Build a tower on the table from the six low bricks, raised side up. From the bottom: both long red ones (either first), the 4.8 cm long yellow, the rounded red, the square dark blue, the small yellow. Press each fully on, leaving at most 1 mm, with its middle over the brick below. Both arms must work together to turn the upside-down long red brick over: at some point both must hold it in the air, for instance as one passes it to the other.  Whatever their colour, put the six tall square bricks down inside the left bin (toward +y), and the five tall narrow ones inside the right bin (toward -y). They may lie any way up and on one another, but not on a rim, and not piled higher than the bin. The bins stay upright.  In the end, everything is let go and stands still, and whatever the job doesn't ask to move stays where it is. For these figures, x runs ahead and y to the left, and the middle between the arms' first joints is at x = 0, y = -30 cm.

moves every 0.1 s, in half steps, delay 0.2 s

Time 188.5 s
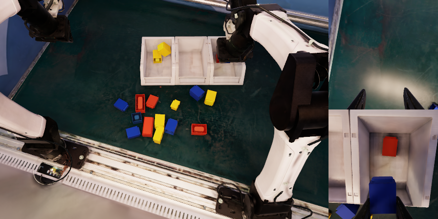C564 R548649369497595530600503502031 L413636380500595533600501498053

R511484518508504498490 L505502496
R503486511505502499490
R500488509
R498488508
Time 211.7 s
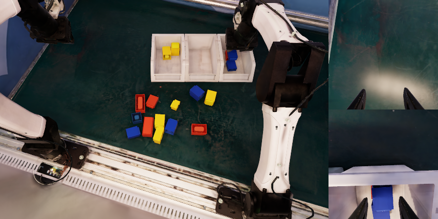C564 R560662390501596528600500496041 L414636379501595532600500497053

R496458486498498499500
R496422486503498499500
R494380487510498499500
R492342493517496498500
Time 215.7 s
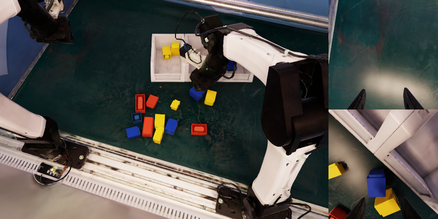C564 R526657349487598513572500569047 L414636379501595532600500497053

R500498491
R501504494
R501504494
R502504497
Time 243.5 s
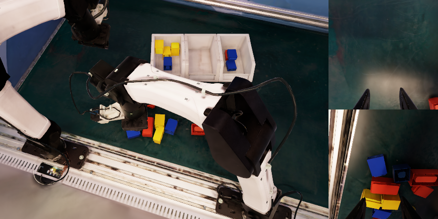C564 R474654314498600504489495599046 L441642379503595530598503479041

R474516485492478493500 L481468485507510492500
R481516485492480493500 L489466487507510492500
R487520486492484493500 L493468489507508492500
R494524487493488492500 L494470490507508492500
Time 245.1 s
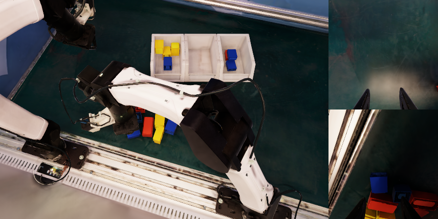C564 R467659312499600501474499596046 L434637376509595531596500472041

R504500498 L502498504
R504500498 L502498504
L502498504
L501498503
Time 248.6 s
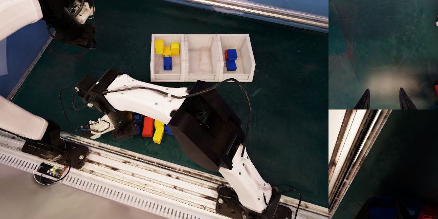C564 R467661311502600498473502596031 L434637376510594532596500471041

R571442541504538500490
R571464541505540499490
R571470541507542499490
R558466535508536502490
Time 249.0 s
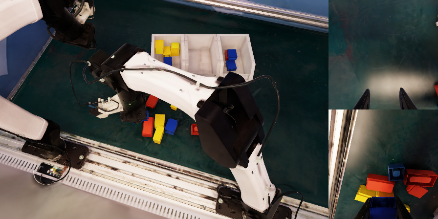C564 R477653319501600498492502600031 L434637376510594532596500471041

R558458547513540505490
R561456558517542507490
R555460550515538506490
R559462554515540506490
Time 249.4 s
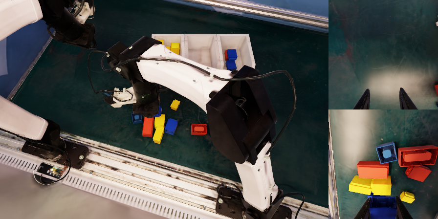C564 R487652323502600498510502599031 L434637376510594532596500471041

R561462555517542507490
R554464547515536506490
R558460552515540506490
R561460555515542506490
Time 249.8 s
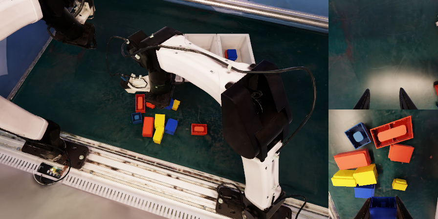C564 R496652331501600500529500596031 L434637376510594532596500471041

R554462547515538506490
R562460549516540504490
R564458550516542504490
R553460544514536503490
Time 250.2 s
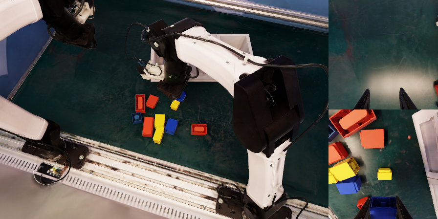C564 R505651338500600502546498589031 L434637376510594532596500471041

R561460551516540504490
R565458555516542504490
R554456551516538504490
R559454559518540505490
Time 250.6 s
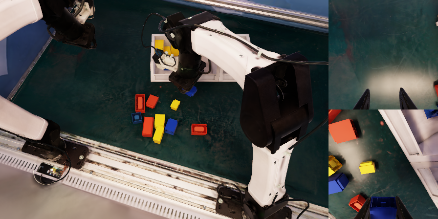C564 R515651343500600503562497578031 L434637376510594532596500471041

R559456561518542505490
R553460553514538503490
R560466557513542505490
R564472557511544504490
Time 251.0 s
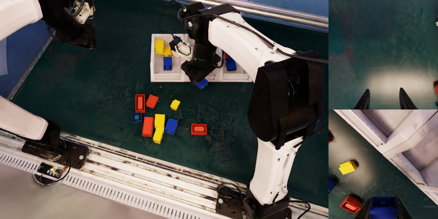C564 R525647352498600509578496563031 L434637376510594532596500471041

R555480545508538502490
R560480548507540504490
R562476549507542504490
R553476544507536504490
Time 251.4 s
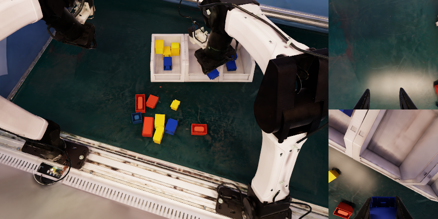C564 R534647358499599511587495549031 L434637376510594532596500471041

R562476545507540504490
R565476544506544506490
R554476542506538506490
R557476542506540506490
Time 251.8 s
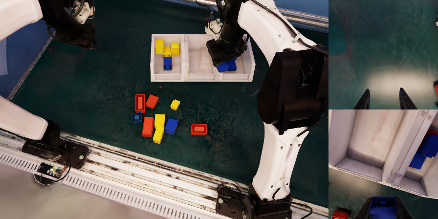C564 R543646365499599513595496532031 L434637376510594532596500471041

R554478538504538505490
R550478538504536505490
R546482533504532505490
R536482525505526503490
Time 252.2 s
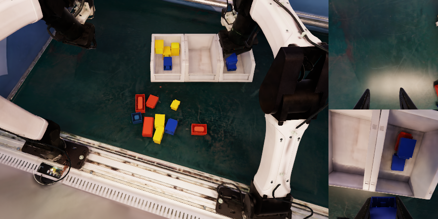C564 R552645372500599515599498514031 L434637376510594532596500471041

R529482521505522503490
R523482520507518504490
R520482518508516502490
R515488513506512501490
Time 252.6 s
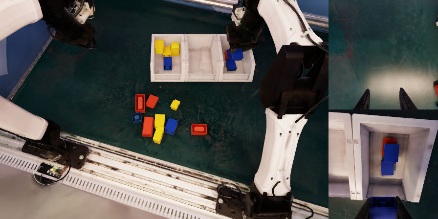C564 R556645375500599516600500505031 L434637376510594532596500471041

R513492514506510501490
R511498513506508501490
R511502513507508499490
R511500513507508499490
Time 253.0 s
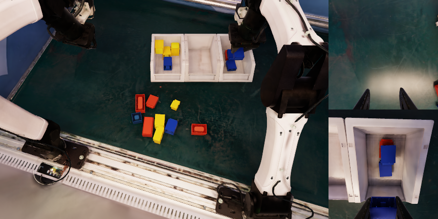C564 R557646376499599516600501502031 L434637376510594532596500471041

R509496512505508499490
R508486514507506499490
R508486514507506499490
R508486514507506499490
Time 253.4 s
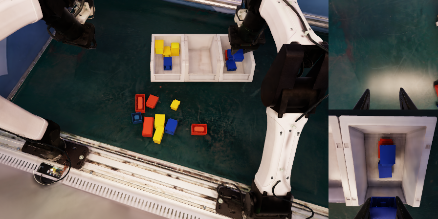C564 R557647376499599515600501500031 L434637376510594532596500471041

R508484514507506499490
R508486514507504499490
R505488512507504499490
R503492506
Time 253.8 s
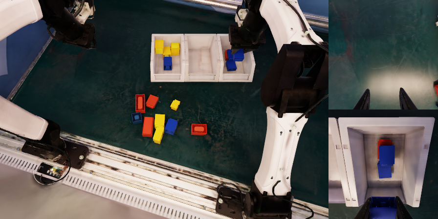C564 R558647376499599516600501499031 L434637376510594532596500471041

R501494503
R502496501
R500496500
R501496498
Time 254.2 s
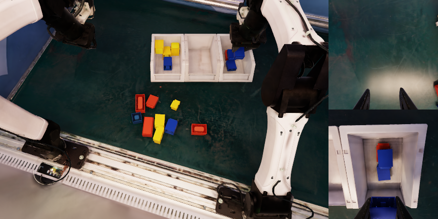C564 R558646377499598518600501498031 L434637376510594532596500471041

R501496498
R501496498
R501496498
R501496498
R501496498
R501496498
R499496497
R499496497 L517504487498510503518
L529508473496518507518
L548514456494532510510
L559518441492540514500
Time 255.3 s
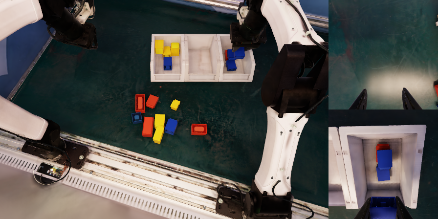C564 R558646377500598518600501498031 L436637375510594532595501469058

L540518447491532511500
R500506500494498499490 L536522440490534513500
R501514503487496499490 L538526434489536515500
R500514504487496499490 L529526441490532513500
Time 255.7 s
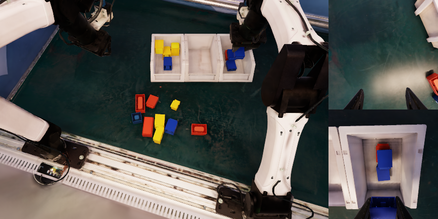C564 R558646377500598518600501498031 L446638370512595529588503452058

R500558504488496500490 L534526436491534511500
R499600493487498499490 L535526435491536511500
R500602496488498500490 L530524439491532511500
R499584513 L538524434491536511500
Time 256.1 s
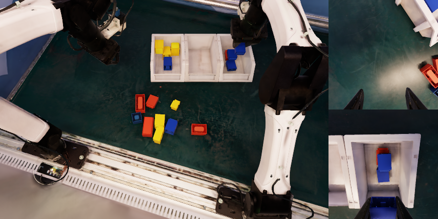C564 R559651377500599513600501498031 L455640362513596524576506435058

R500570532 L539526432491538511500
R500564525 L527526440491532511500
R500566512496498500490 L531532437489534512500
R501568503493498501490 L535536435488538514500
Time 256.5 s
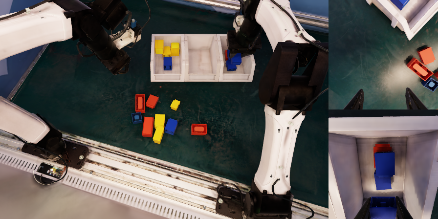C564 R559657379500599516600501498031 L463640355516596522563507423058

R501562498491498500490 L525536443488532514500
R499556497491498500490 L534534441490536513500
R500546500493498501490 L538528441491538511500
R500542500493498501490 L531524449492532509500
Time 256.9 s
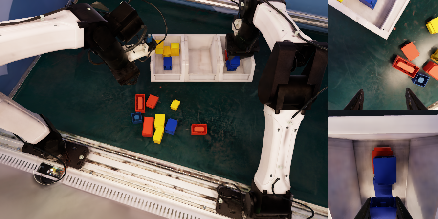C564 R559660379500599516600501498031 L470643348515597517550508413058

R499542497491498500514 L541522448492536507500
R500542496491498500511 L549516447493540505500
R499536497493498501509 L541512457494534503500
R500516500 L549514447494538503500
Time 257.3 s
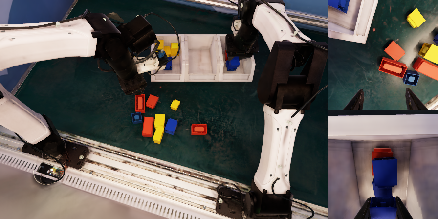C564 R559663379500599514600500498042 L476647341514598513533508406058

R500500500 L551516446494540503500
R499496502 L544514456494534503500
R499484497 L548516449492538502500
R499472495 L550518445492542502500
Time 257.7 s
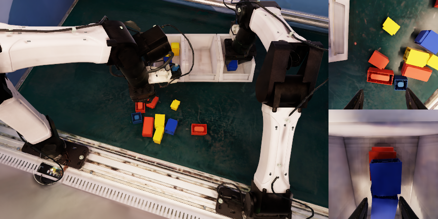C564 R559666379500599512600500499041 L485648333514599508514506401058

R499472493 L542514455493534501500
R499442493 L547516446493538501500
R499420495 L543516449493538501500
R499412497504500500500 L543514453495536501500
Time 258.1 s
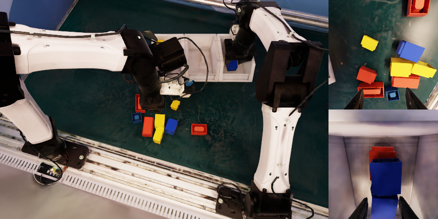C564 R559666379500599511600500499041 L492650327515599504497505400058

R499422493 L538514453493534501500
R498434483500500500500 L532512461493528501500
R499434486 L527512465494526499500
R500436488504500500500 L523512467496522500500
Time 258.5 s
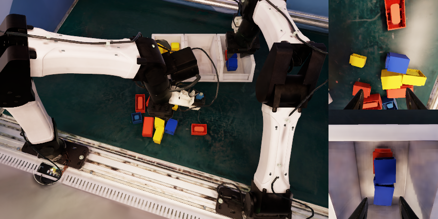C564 R559657380500599513600500499041 L499652322516599501481504402058

R499440490 L517510470495518501500
R499442493 L511514476495514501500
R499438497509500500500 L506518481495512501500
R499438502510500499500 L499522481494510503500
